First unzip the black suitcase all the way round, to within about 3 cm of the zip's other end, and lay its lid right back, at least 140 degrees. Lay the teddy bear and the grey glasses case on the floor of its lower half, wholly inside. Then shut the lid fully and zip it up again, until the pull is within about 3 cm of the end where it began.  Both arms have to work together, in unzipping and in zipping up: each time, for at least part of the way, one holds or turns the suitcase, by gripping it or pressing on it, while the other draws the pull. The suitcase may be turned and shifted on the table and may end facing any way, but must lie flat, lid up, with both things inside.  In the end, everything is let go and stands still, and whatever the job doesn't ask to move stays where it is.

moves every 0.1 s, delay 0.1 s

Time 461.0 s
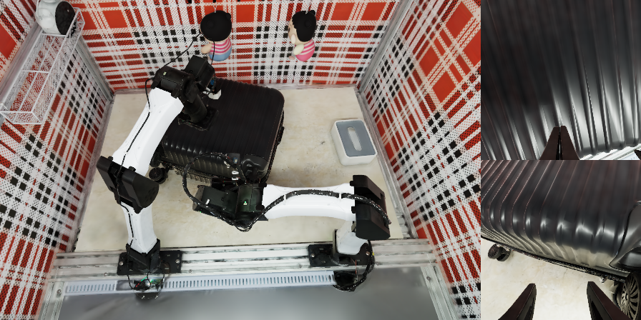C560 R484688340479558578597523510053 L472673377514597521589497455000

R472514497523490498494 L498499505506498500500
R478522494521491495500 L497497504506498500500
R485528493521492493492 L497498504506498500500
R491525494522493495492 L497498504506499500500
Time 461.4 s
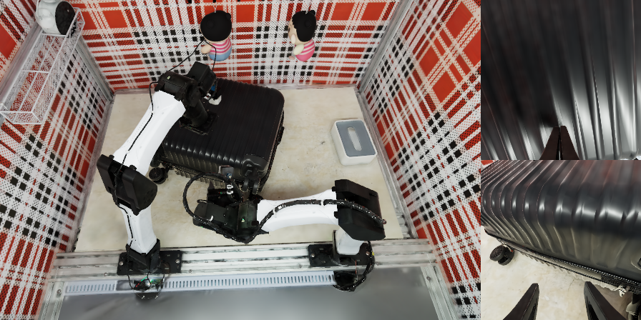C560 R480696340474543586596520519046 L472676376513597520590497456000

R496525493522494495500 L497499504505499501500
R505522494522495494491 L496501502504499502500
R512515495522497495492 L496503501502499502500
R519510496522498495495 L494506499501499503500
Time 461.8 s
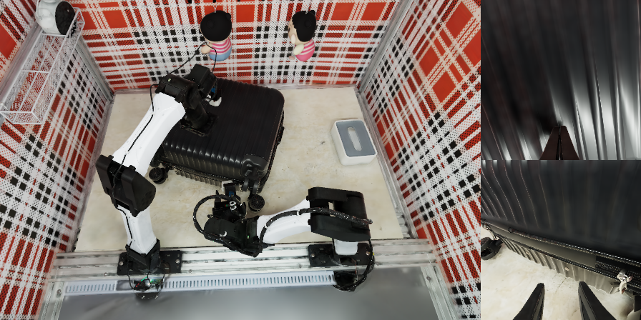C560 R484709339474529592596511524034 L472678376513597520590497456000

R510499496517498497500 L495503500501499503500
R515489497515500498490 L493509496498499505500
R519480498515501498490 L491515492494499507500
R527483498514502496495 L489519489492499508500
